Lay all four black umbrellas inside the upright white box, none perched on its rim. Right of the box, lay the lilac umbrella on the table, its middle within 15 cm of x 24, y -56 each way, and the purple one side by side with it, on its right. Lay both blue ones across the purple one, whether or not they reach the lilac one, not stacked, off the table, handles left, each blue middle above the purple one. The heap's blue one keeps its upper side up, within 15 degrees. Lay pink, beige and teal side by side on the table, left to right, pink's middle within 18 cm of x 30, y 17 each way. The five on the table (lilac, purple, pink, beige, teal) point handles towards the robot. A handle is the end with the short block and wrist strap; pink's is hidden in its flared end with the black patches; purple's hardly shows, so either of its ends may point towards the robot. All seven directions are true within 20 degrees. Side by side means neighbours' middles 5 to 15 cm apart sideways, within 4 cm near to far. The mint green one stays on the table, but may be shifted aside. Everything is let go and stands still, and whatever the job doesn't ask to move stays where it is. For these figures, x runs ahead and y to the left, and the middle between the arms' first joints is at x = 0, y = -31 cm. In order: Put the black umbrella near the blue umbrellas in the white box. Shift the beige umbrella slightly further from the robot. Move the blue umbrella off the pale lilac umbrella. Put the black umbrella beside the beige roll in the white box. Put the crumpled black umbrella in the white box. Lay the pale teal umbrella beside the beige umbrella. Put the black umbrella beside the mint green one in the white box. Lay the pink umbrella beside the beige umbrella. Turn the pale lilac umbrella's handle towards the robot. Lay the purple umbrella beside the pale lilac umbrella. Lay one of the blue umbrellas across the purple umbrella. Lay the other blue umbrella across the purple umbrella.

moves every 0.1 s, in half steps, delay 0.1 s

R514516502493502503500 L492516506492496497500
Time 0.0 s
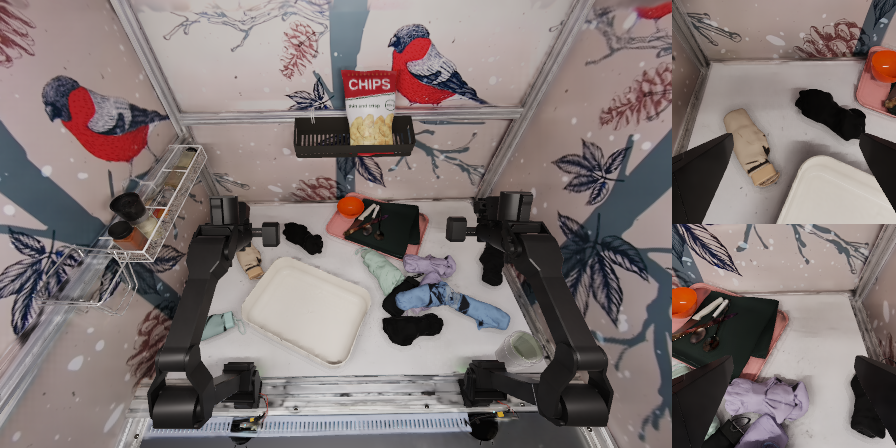C550 R592643374501560580600500499086 L439647372500565576600501499086

R528532504486506504500 L484530514483494492500
R553564506473512508500 L470556527470488487500
R570584508466516511500 L463574535459484483500
R585598507459520512500 L453592541450478483500
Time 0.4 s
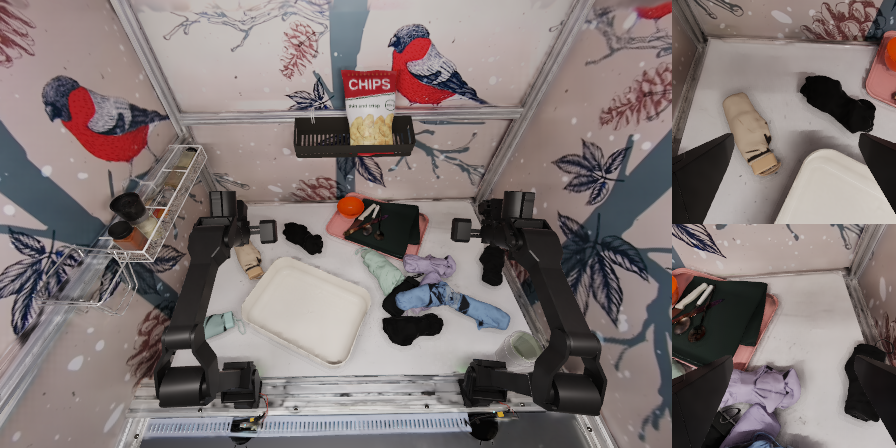C550 R600652375503570571600503493086 L435655375500576565600495505086

R587600508459522510500 L449598543448474482500
R590602509456524509500 L448600544447472485500
R592602508458526508500 L448598544446470488500
R587596506461524507500 L451590542450472492500
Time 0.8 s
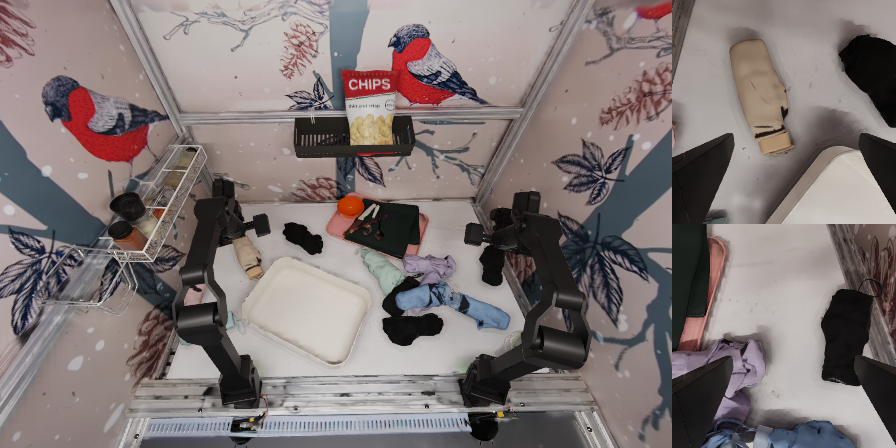C550 R618673376506588547597506476086 L425675384500594533596490526086

R582592506462524504500 L455584536454474495500
R562568506470520503500 L466562527465480496500
R544548504478514501500 L475544518475486498500
R521522503491506500500 L489520509488492499500
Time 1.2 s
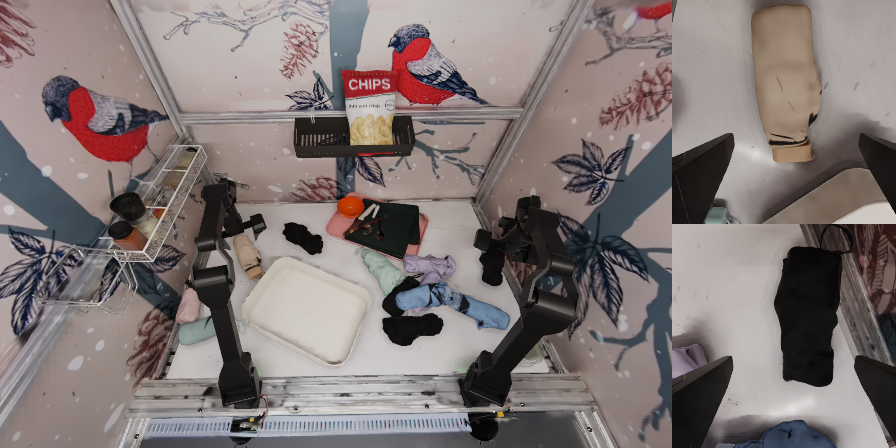C550 R633690377509597523592501461086 L417691390501600505590497543086

R507508501 L495504504
hold
hold
hold
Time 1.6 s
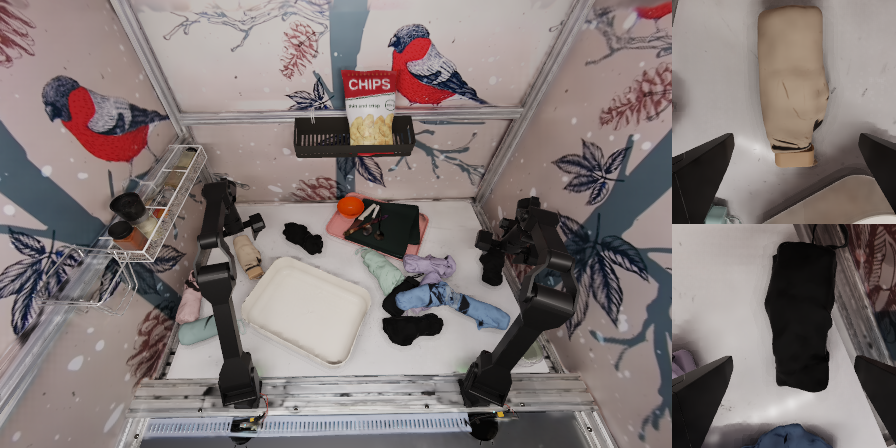C550 R634692377509597520591500459086 L416692391500600501589499545086

hold
R502518495500500500490 L501522502500500500489
R504540485500498500490 L500540504500500500489
R507568481 L501568506
R510584482 L499580507500500500505
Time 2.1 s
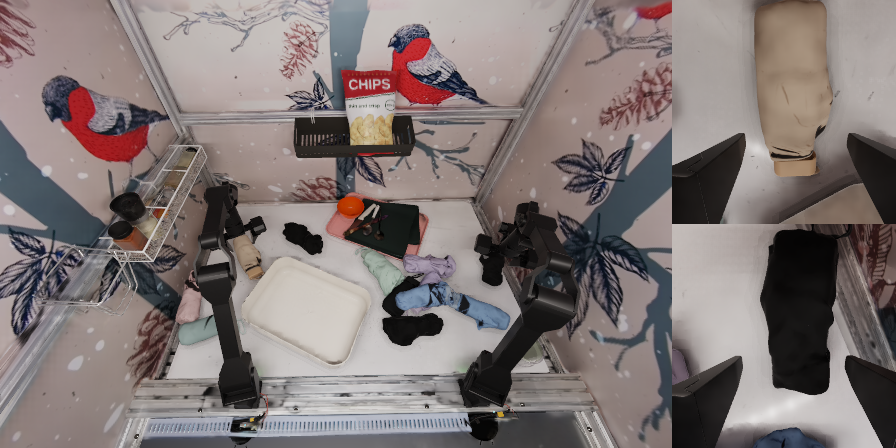C550 R635697375509597520591500460074 L416698391501600501589499545074

R507574490 L500572504
R504558500 L500554504
R505540506 L500538504
R503538507 L500534504
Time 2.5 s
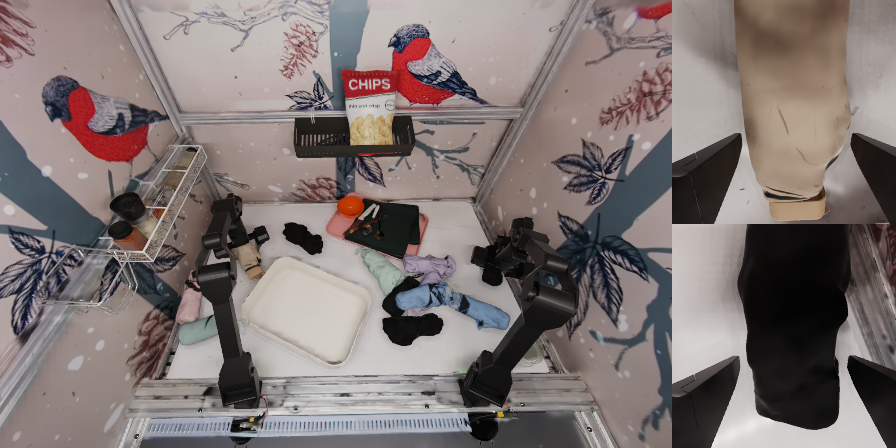C550 R636710374510597521591500460076 L416711392501600501589499545075

R502522504 L501520502
R501508502 L500508500
L502500499
hold
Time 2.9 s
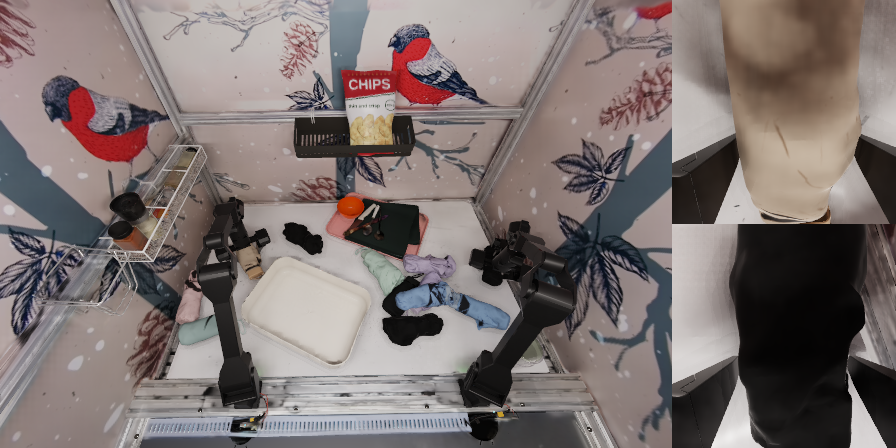C550 R637714374509597521592500460076 L416714392501600501589499545075

hold
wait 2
R500500500500498500460 L500500500500500500460
R500500500500498500460 L500500500500500500460
R499502498500500500460 L500500500500500500460
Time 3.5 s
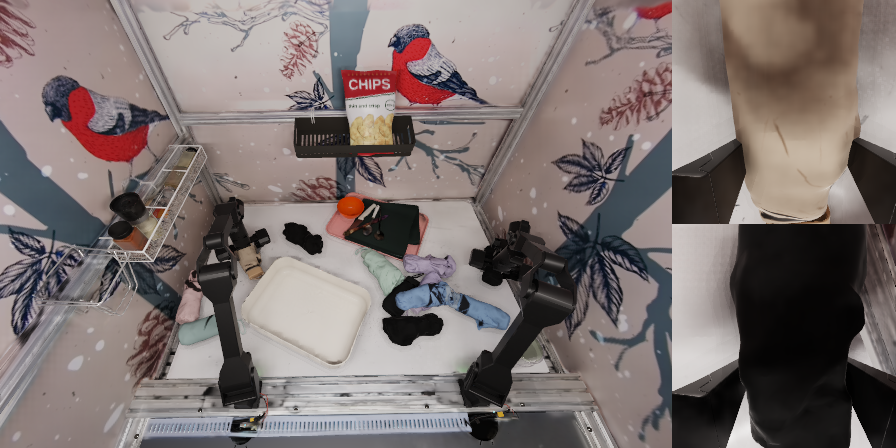C550 R637714374509597521592500460052 L416714392501600501589499545052

R499500498500500500469 L500500500500500500468
R500500500500500500473 L500502500500500500472
R500500500500500500473 L500500500500500500473
R500500500500500500473 L500500500500500500473
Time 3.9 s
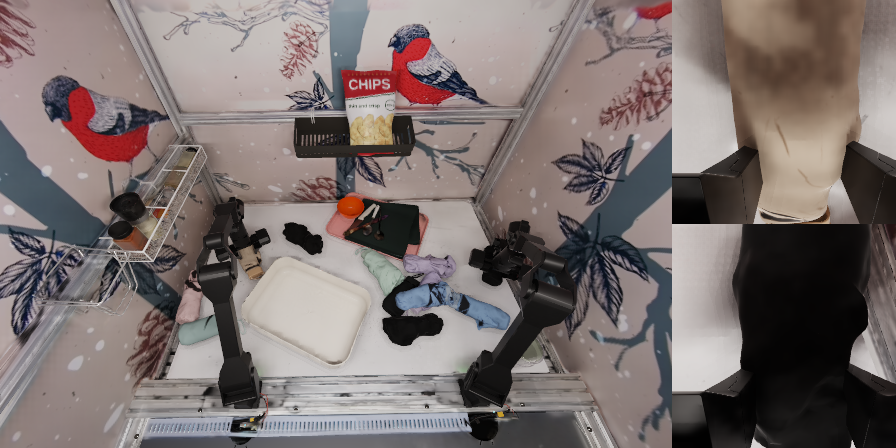C550 R636714374509597521592500461038 L416714392501600501589499545038

R500482500 L496494502500510500490
R499464498 L495486503501518502490
R497424499 L492474506501530502490
R493394499 L490468507501538502490
R456388490503500503490 L489466509501546502490
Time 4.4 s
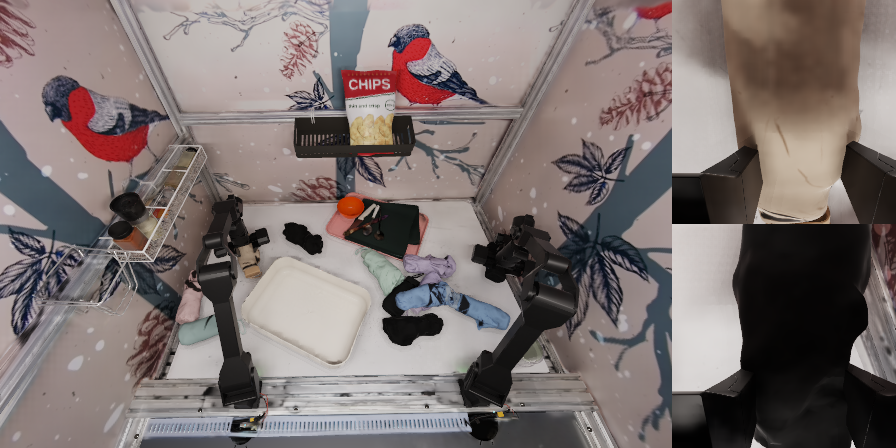C550 R636704374509598520592500461038 L415711393501600501595499532038

R418398480503500507490 L487472506499552503490
R381436476502500510490 L491498509499540503490
R367466473505500511490 L494524505498528501490
R358492469505500511490 L497534503500510500490
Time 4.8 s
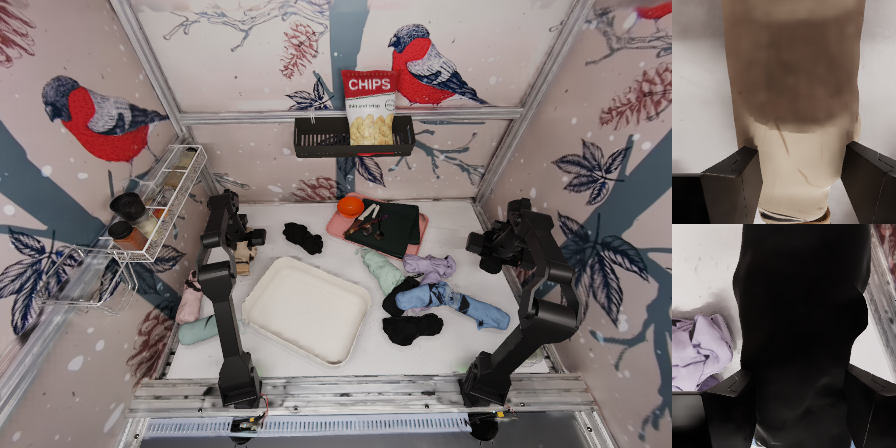C550 R619687370505598522592504461038 L413708395501600501600499502038

R356494469506502513490 L499530503
R356496469506502513490 L499514503
R356496469505500511490 L499502503
R356496469503500512490
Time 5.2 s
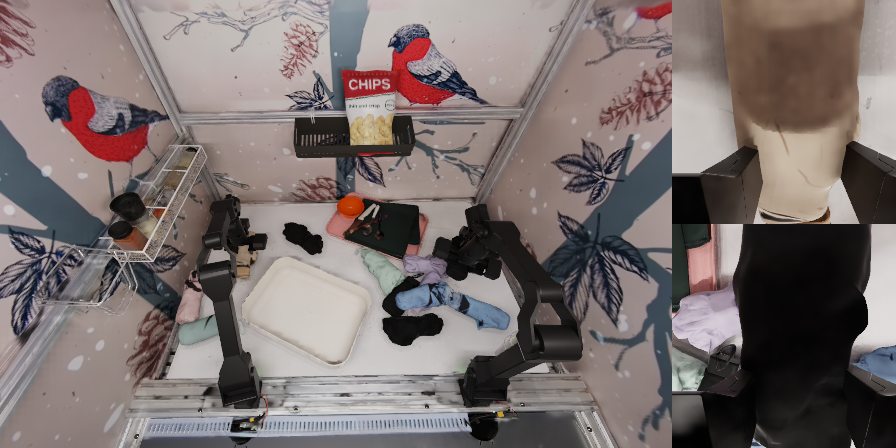C550 R590686364497597525591513460038 L413713395501600501600499499038

R356494469504500514490
R356494469506500513490
R356494469506502513490
R356494469503502512490
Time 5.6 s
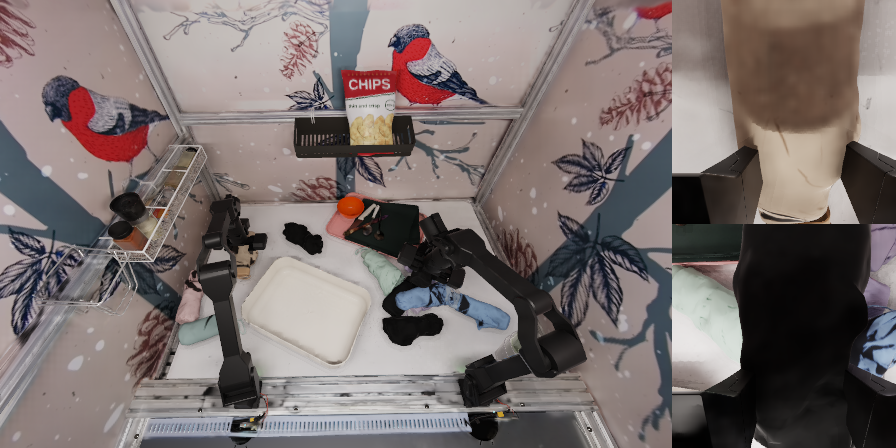C550 R561685358490596527590521461038 L413713395501600501600499499038

R357494467503500512490
R355492468506500513490
R355492468504500514490
R356492469504502514490
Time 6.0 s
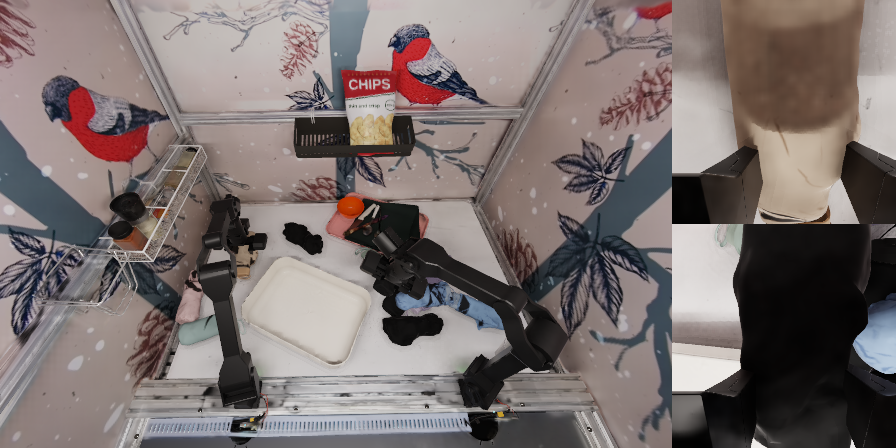C550 R532685351483594530588528461038 L413713395501600501600499499038

R356490469504502514490
R356492469503502512490
R356490469503500512490
R358492469503500512490
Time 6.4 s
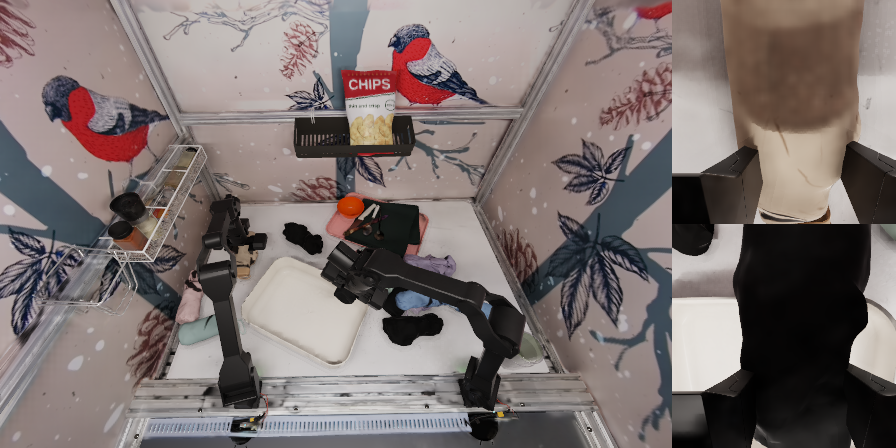C550 R503684345476592532585536461038 L413713395501600501600499499038

R357492467503502512490
R360508468502502510490
R363524471501502506490
R400564478498502496490
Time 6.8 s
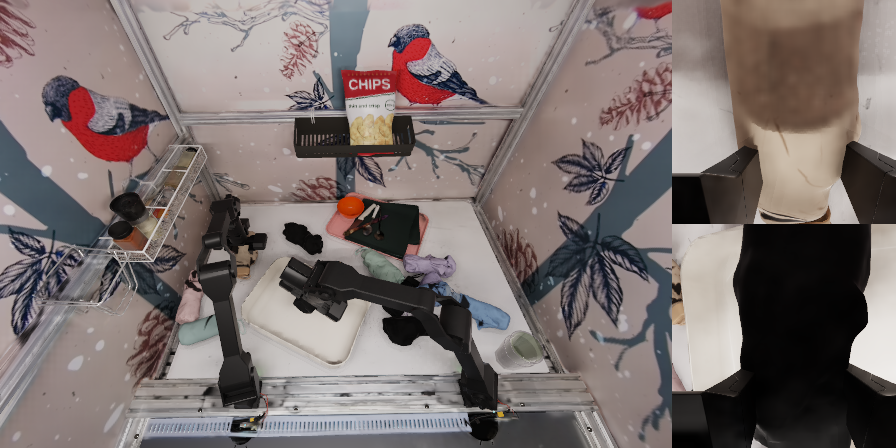C550 R474686338471589534582542462038 L413713395501600501600499499038

R434596486494504487490
R469598495493502485490
R488580499494502487490
R498554501498502490490
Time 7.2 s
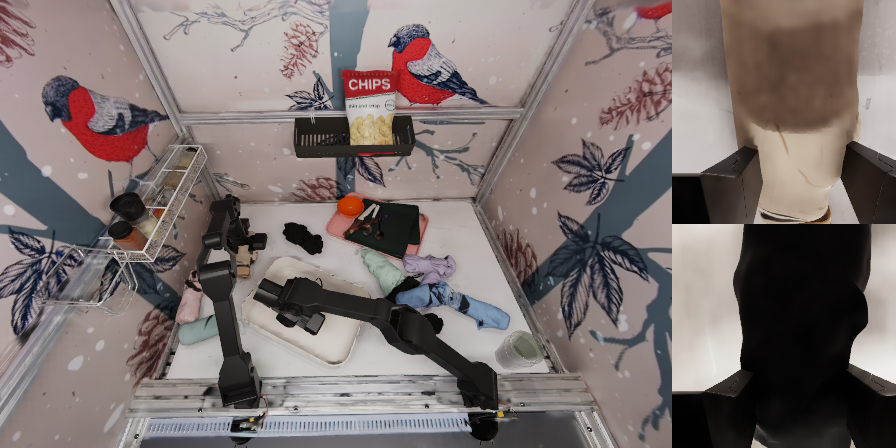C550 R463704335479593531585533459038 L413713395501600501600499499038

R496540502497500495490
R498518501
hold
hold
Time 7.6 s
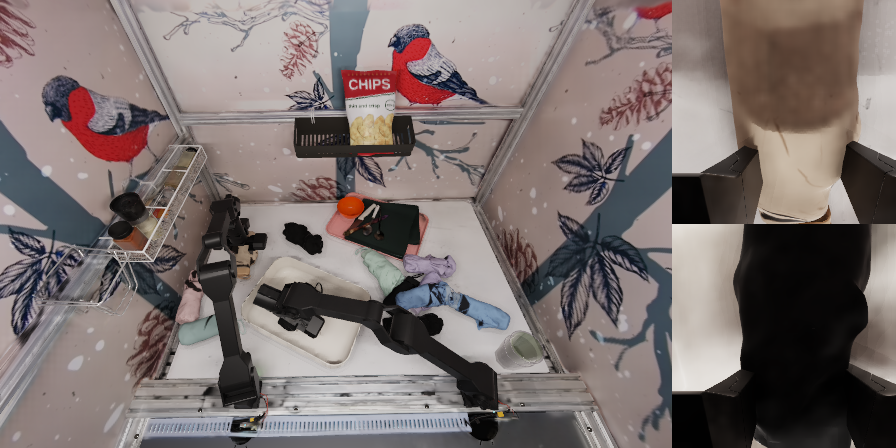C550 R463711335482594530586529458038 L413713395501600501600499499038

hold
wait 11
R498500501500502500536 L500500500500500500536
R499500498502500499536 L500500500500502500536
R500502500499500498531 L500500500500500500531
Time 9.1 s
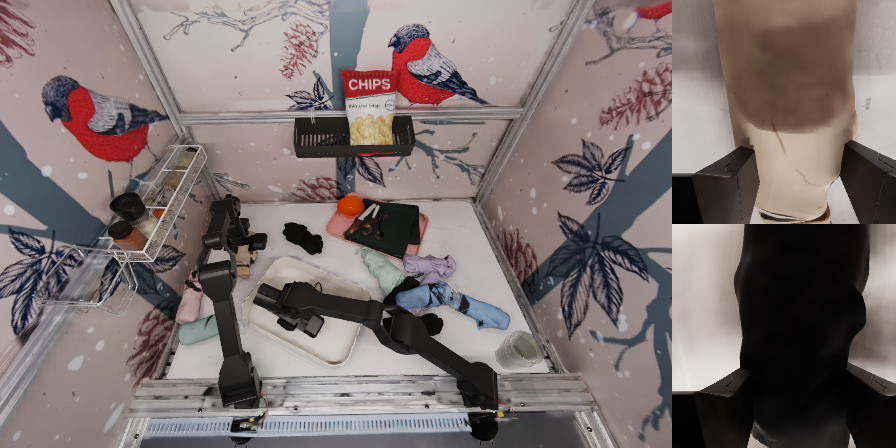C550 R463710336482594530586530458052 L413713395501600501600499499052

R502502499499500498510 L500500500500500500509
hold
hold
hold
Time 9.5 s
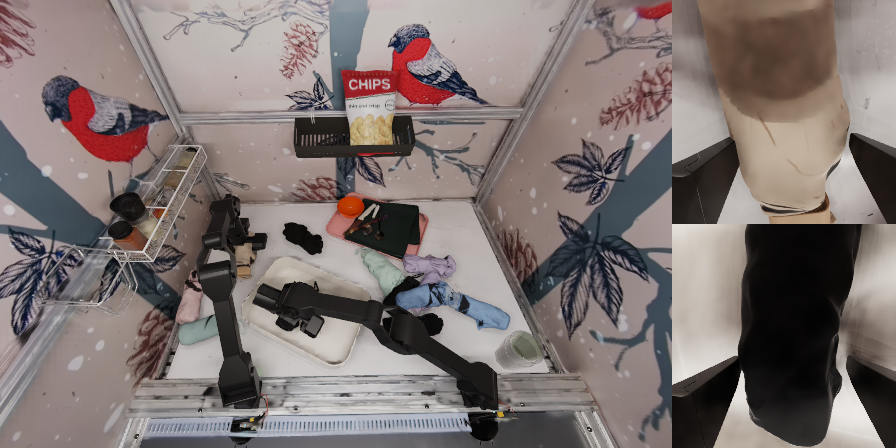C550 R463711335483594530586529458074 L413713395501600501600499499072

hold
hold
R506478493 L499486498
R511454486502500504500 L499472498
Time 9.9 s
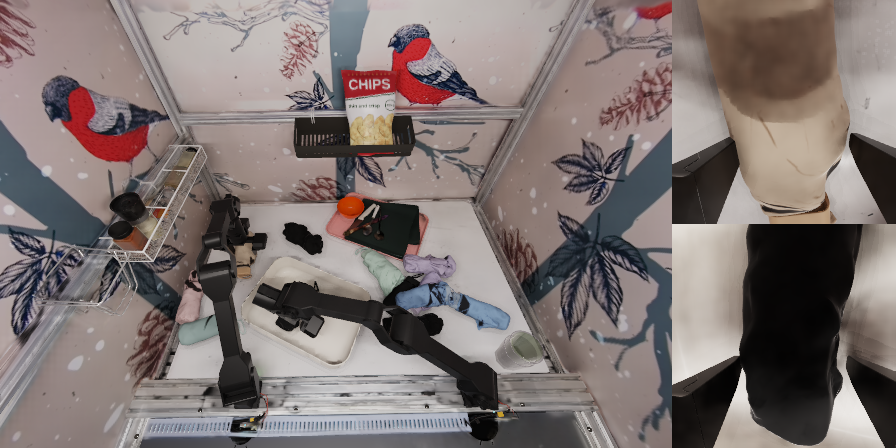C550 R463710335483594530586529458074 L413713395501600501600499499072

R543424483498506505500 L506450499501498502500
R573408482494514507500 L514432502503494503500
R614432498487526506500 L545434508507480501500
R638460513482532504500 L571442511511468499500
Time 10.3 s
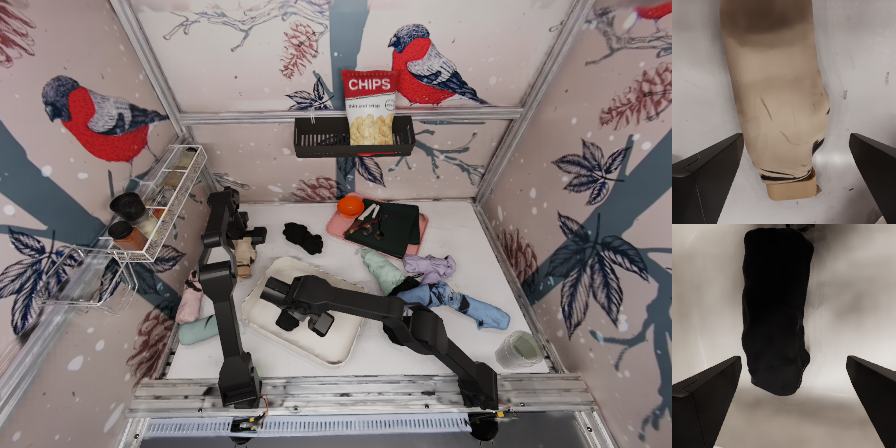C550 R474695332481594529582531452074 L415703395500600502600500502072

R650486524480536500500 L593462516512460497500
R649490526480538500500 L600476516512458497500
R649492526480538500500 L602486517513456494500
R649492526481540498500 L601490518515454493500
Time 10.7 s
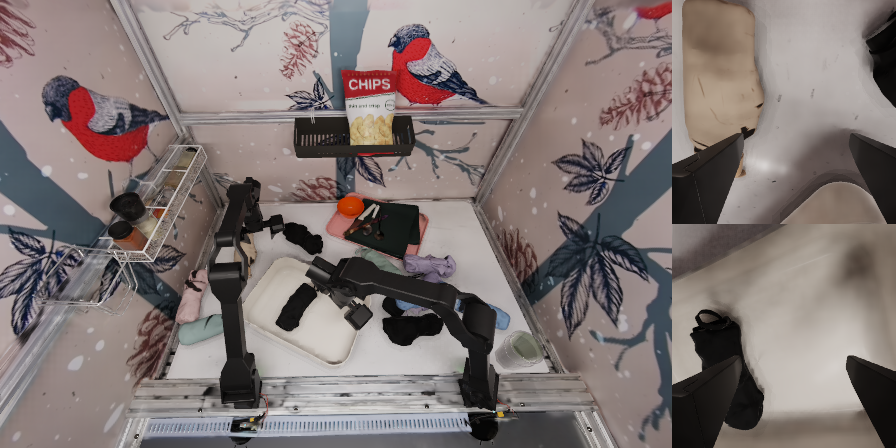C550 R503690337487597521566525429074 L433696398499600510596498529072

R649492526483540497500 L603492519514454491500
R650492525483538497500 L601490519511456491500
R650492525483538497500 L601490519513456490500
R650490525484540494500 L601490519513456490500
